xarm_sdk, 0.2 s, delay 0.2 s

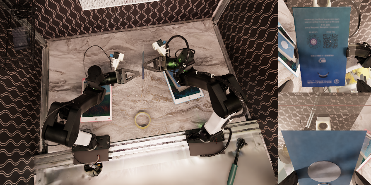R 329 -7 228, -3 100 5, 39 6 -92, 76. L 294 41 220, 11 -99 0, -40 -5 91, 92. Camera -25 36 918, 31 -1 -95, -7 -100 -2
right.set_servo_cartesian([329.3, -6.5, 228.1, -86.7, -23.2, 0.2])
right.set_gripper_position(697)
left.set_servo_cartesian([293.7, 40.9, 219.7, 90.1, -23.8, 6.5])
left.set_gripper_position(844)

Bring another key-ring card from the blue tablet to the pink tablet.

right.set_servo_cartesian([329.3, -6.6, 228.1, -86.7, -23.1, 0.2])
right.set_gripper_position(666)
left.set_servo_cartesian([297.6, 22.6, 216.2, 90.6, -23.0, 6.9])
left.set_gripper_position(846)
